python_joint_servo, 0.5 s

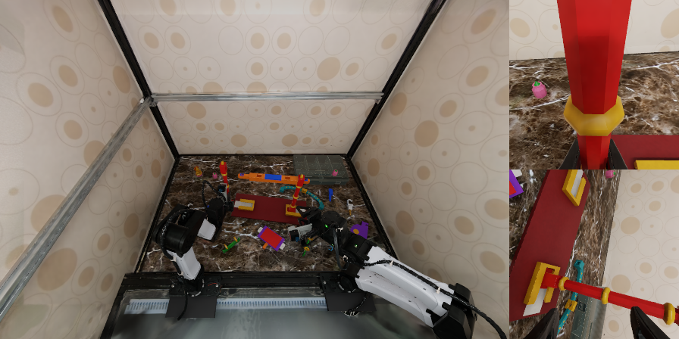R joints 44 41 23 -8 9 -81, 228 -130 179, 75 49 -44, 42 16 89, 59. L joints -18 99 21 64 -10 -3, 390 197 101, 95 -16 -26, -16 -99 1, 18. Camera -126 71 897, 65 -2 -76, -2 -100 0
right.servo_j([0.764, 0.717, 0.401, -0.148, 0.155, -1.414])
right.gripper.move(0.059)
left.servo_j([-0.315, 1.722, 0.360, 1.115, -0.166, -0.050])
left.gripper.move(0.018)

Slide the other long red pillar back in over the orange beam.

right.servo_j([0.932, 1.039, 0.551, 0.490, 0.270, -1.537])
right.gripper.move(0.060)
left.servo_j([-0.430, 1.784, 0.329, 1.293, -0.284, -0.051])
left.gripper.move(0.005)
